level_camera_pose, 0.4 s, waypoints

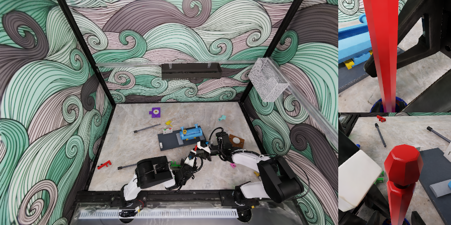R 140 799 343, -93 37 7, 7 -1 100, 35. L 136 848 342, 49 22 85, 87 -3 -49, 21. Camera 905, -2 77 64, 100 2 0
R535700336407537507507499600035 L534712336549522585587497451021

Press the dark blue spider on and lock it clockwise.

R535700336408538507508499600000 L534714335549525583586499449010
